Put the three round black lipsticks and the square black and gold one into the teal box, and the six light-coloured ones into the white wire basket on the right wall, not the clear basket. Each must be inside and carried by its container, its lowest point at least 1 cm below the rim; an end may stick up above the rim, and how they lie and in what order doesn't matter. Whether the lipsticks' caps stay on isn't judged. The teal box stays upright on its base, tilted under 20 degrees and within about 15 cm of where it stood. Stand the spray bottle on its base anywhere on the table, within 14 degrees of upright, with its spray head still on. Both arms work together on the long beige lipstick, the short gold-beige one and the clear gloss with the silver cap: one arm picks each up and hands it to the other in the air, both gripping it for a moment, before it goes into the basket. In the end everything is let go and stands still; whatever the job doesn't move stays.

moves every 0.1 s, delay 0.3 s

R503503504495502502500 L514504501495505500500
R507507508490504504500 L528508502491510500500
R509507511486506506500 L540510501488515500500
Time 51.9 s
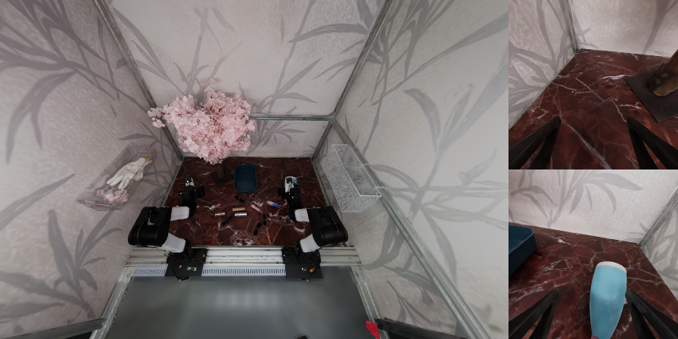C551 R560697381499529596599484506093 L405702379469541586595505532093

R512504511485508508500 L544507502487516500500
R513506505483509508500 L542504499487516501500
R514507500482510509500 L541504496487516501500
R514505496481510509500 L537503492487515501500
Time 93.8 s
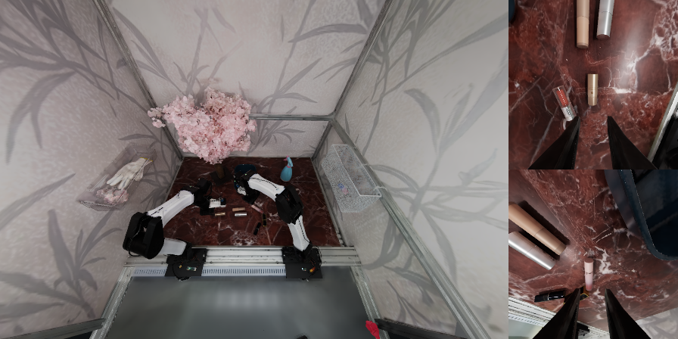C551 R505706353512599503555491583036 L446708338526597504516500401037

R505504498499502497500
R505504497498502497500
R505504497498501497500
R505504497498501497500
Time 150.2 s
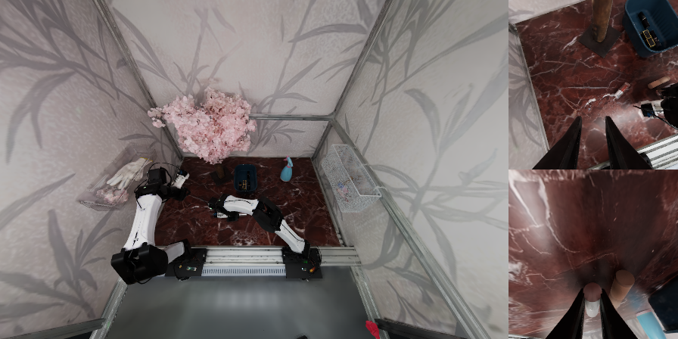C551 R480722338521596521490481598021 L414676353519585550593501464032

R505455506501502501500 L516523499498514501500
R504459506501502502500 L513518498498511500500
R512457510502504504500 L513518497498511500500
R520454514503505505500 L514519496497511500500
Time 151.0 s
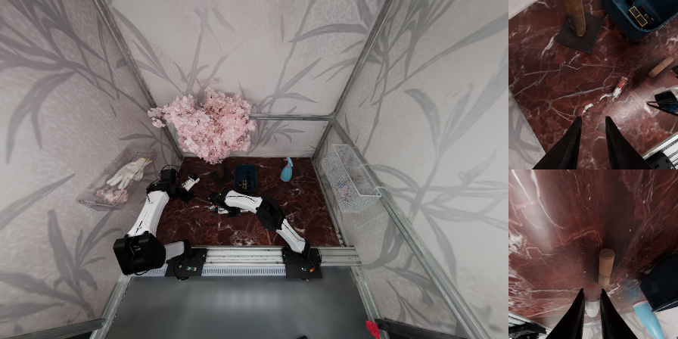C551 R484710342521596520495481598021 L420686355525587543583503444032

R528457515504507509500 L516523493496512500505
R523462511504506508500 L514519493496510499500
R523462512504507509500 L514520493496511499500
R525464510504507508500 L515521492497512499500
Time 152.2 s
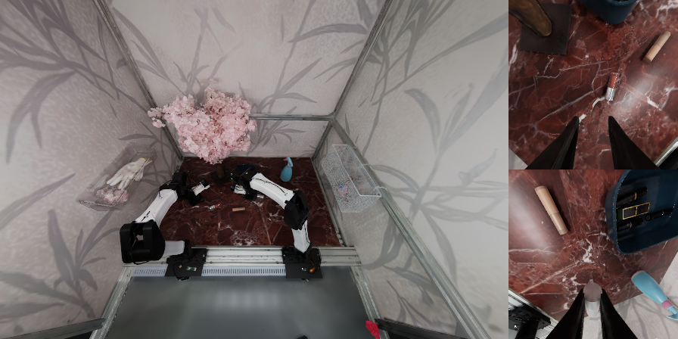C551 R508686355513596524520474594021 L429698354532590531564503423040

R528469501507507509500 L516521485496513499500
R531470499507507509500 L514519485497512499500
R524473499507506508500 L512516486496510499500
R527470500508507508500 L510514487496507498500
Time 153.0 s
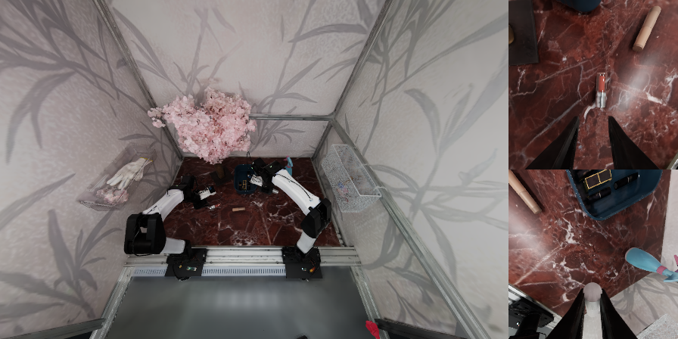C551 R528673358508595531537469587021 L434706352535591523550503413040

R525478494508506507500 L505507489496503498500
R527475493510507508500 L504504492497502499500
R529475491510507508500 L502502496
R524479493509506507500 L501501496
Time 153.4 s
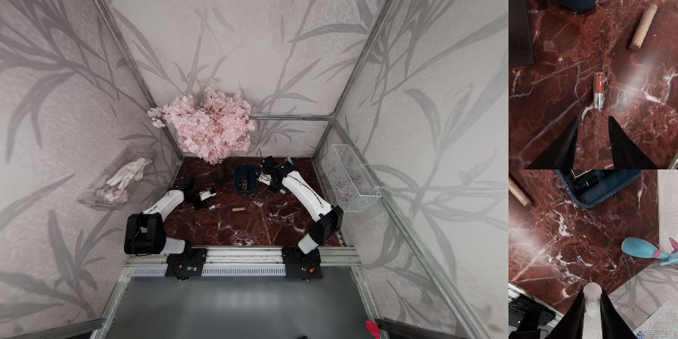C551 R538668356507594534546466582021 L435708350537591521548501412040

R527475494511507507500 L500501497
R528475494512508507500 L500501498
R522479495510507507500
R525473499512508508500
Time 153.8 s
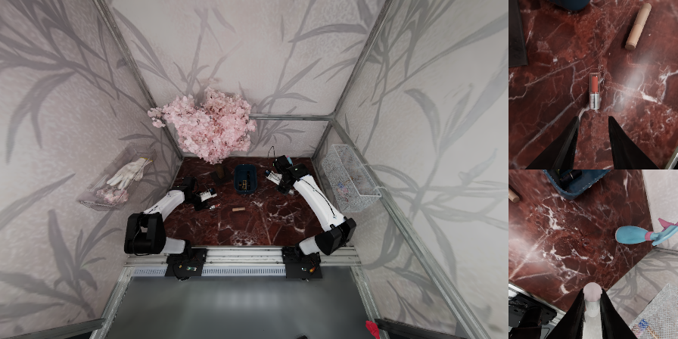C551 R547663354507592539554463576021 L436708349538591520547500412040

R526470503513508508500
R525470504513508508500
R525464508516508508500
R523458512517507509500
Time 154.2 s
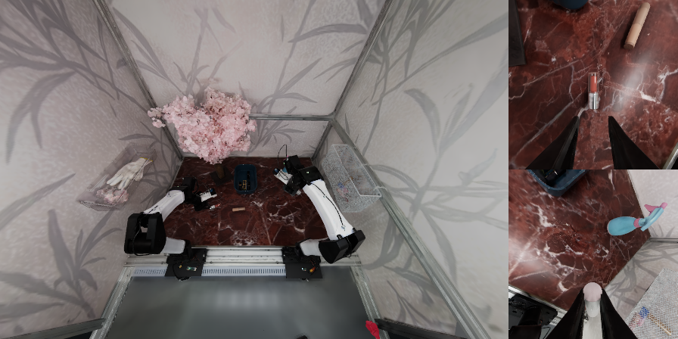C551 R557659353507590543563463568021 L436708349538591519546499411040

R526454515519508509500
R527452516520508508500
R526454515519506507500
R526454515519506506500
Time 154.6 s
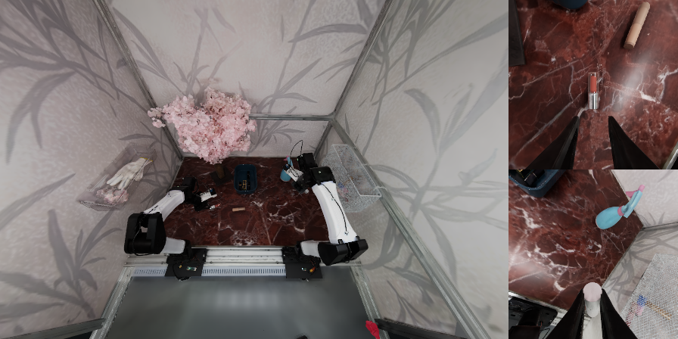C551 R568652355509587549573461557021 L436708349538591519546499411040

R516463513516503505500
R516464512516502503500
R520463510516503503500
R527456510518505502500
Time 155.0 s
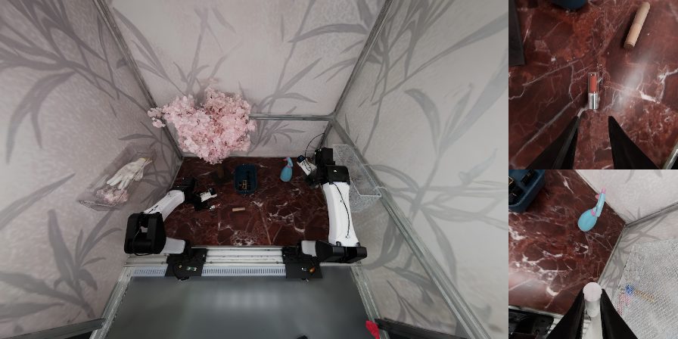C551 R579643357511581557580459543021 L436708349538591519546499411040

R519461509517503501500
R517462507517502500500
R521461505517503499500
R528454504519505499500
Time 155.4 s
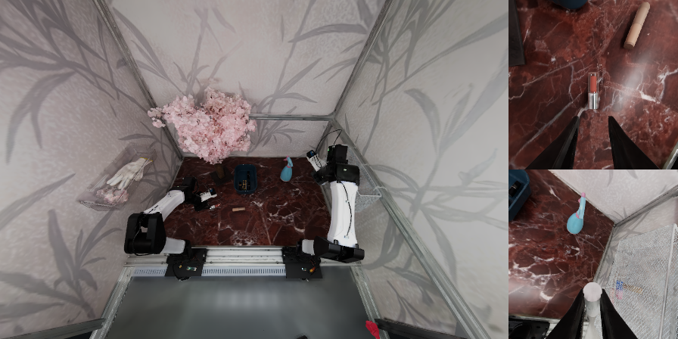C551 R587636358514577562584457534021 L436708349538591519546499411040

R532450502520505497500
R530450501519504496500
R528452499518504495500
R525457499517503495500
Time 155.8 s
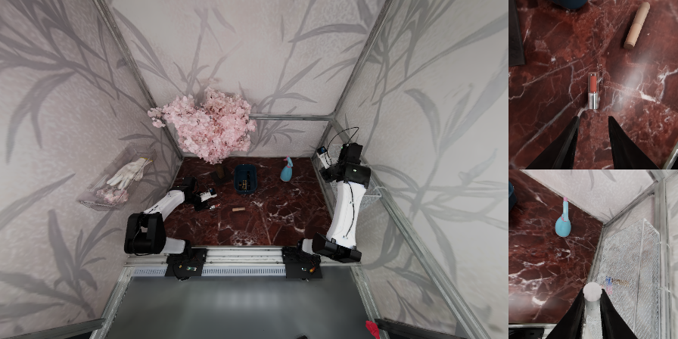C551 R597629357519571567586455524021 L436708349538591519546499411040

R524462497515503495500
R525468497513503496500
R526471498511503497500
R525480499508503499500
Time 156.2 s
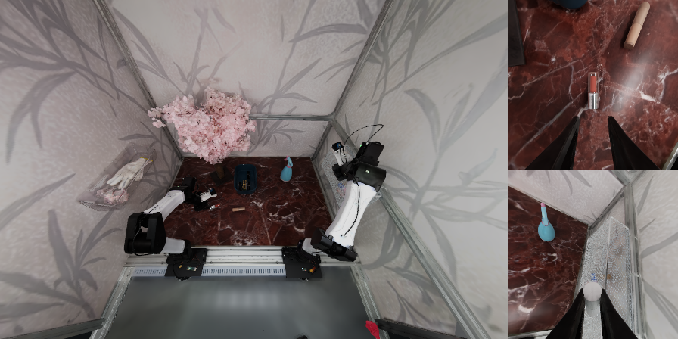C551 R607622355526565571586451512021 L436708349538591519546499411040

R523487500506502500500
R520497500502502503500
R518502500501502505500
R516506501500502506500
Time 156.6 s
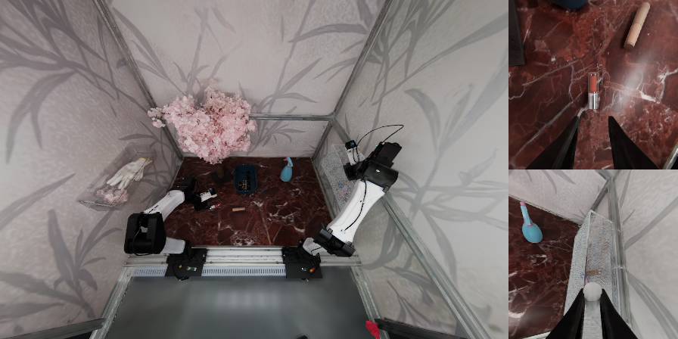C551 R618620354531564571587452505021 L436708349538591519546499411040

R514509500499502506500
R512511500498502507500
R512511500498502507500
R510512500498503506500
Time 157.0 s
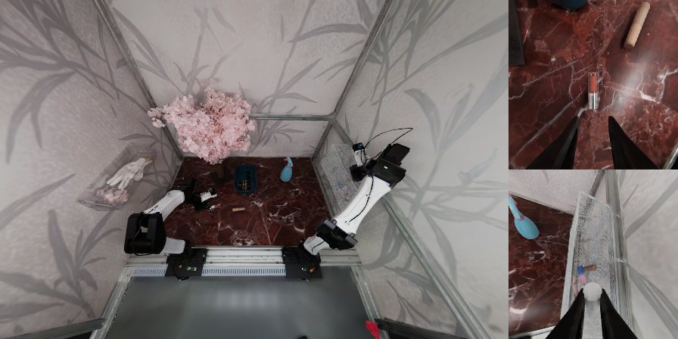C551 R626627353529571564592460503021 L436708349538591519546499411040

R508511500498503505500
R504504501500502503500
R504504501499502502500
R504504501499503501500
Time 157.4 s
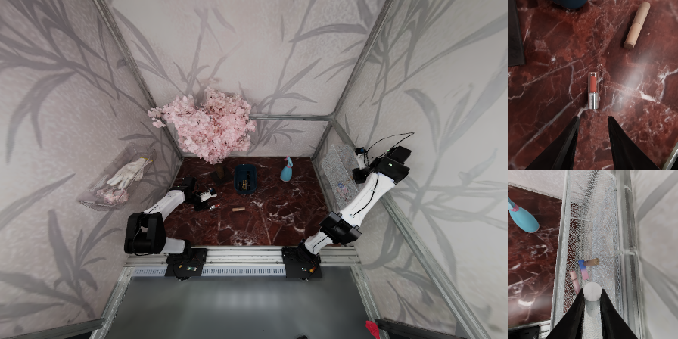C551 R630634353524578557595469503021 L436708349537591519546499411040

R504502501499503500500
R503500501500503500500
R502497501501503500500
R502497501502503499500
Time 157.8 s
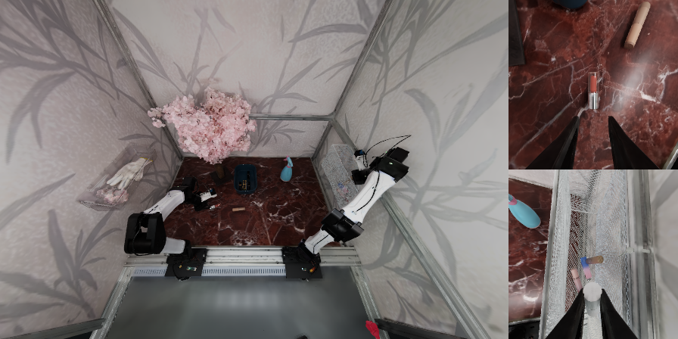C551 R631639353521582553596473504021 L436708349537591519546499411040

R502497502501503499500
R502498502501503499500
R502501502500503500500
R501499503
